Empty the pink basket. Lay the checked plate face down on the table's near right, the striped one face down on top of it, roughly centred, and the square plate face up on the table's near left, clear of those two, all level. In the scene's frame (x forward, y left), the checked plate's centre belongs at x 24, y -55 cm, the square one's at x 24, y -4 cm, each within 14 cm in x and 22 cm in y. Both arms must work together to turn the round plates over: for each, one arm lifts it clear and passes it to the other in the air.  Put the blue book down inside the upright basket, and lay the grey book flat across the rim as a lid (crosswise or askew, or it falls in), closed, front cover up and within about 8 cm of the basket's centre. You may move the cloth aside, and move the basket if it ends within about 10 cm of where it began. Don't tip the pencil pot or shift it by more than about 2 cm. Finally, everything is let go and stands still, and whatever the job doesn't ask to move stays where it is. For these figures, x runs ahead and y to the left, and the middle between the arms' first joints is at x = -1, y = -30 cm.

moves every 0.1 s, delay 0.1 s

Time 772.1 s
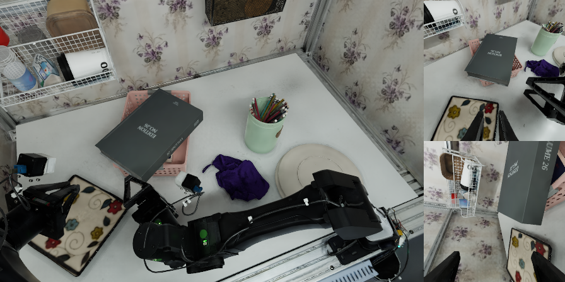C556 R462651321442519579528596498086 L435630309528550582595498469015

R503515500500500494500
R502509500500500497500
R501505500
R500504500
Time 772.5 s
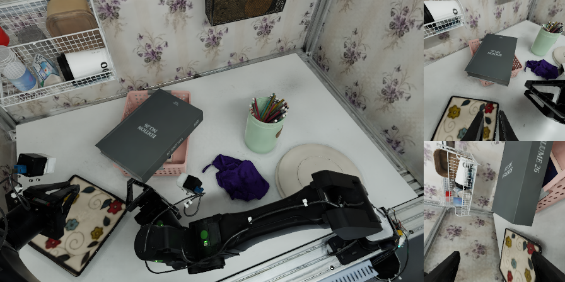C556 R463654321442522579534594499086 L435630309528550582595498469015

R500503500
R499502500
R500502501
R500502500
R499502500
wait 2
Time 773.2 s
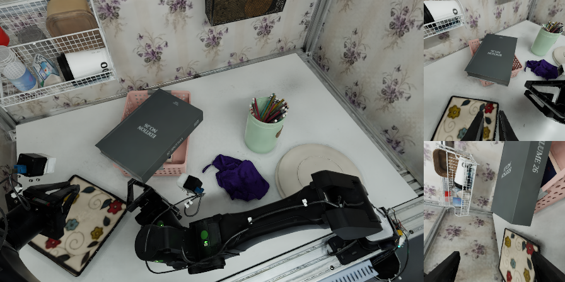C556 R463655321442522579534594498086 L435630309528550582595498469015

L500500500500500500540
L500500500500500500540
L500500500500500500540
L500500500500500500533
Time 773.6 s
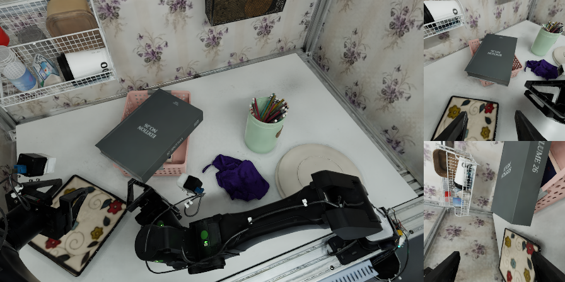C556 R463655321442522579533594498086 L435630309528550582595498469058

L500500500500500500523
L500500500500500500507
hold
hold
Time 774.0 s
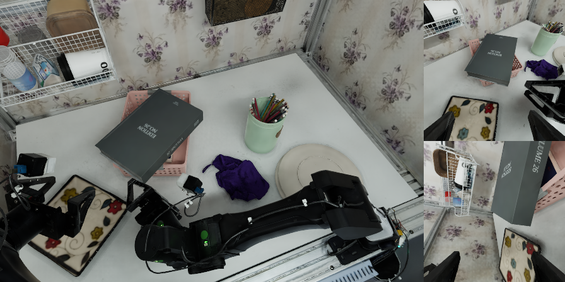C556 R463655321442522579533594498086 L435630309528550582595498469085

hold
hold
hold
hold
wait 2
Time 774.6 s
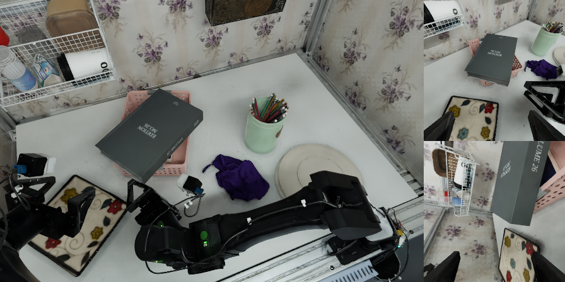C556 R463655321442522579534594498086 L435630309528550582595498469085

hold
hold
hold
hold
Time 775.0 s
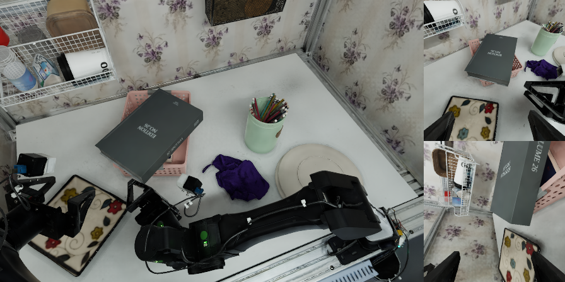C556 R463655321442522579533594498086 L435630309528550582595498469085

hold
hold
hold
hold
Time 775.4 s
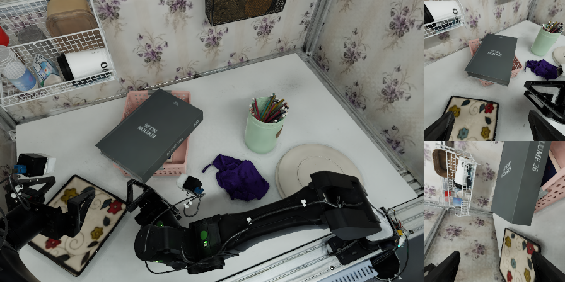C556 R463655321442522579533594498086 L435630309528550582595498469085

hold
hold
hold
hold
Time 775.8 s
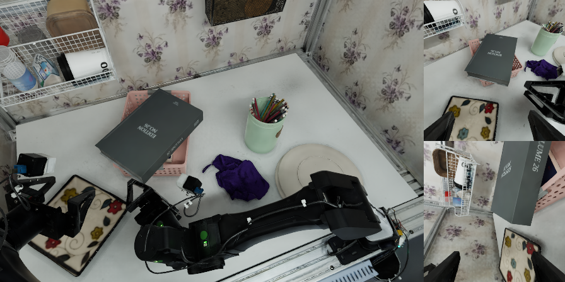C556 R463655321442522579533594498086 L435630309528550582595498469085

done
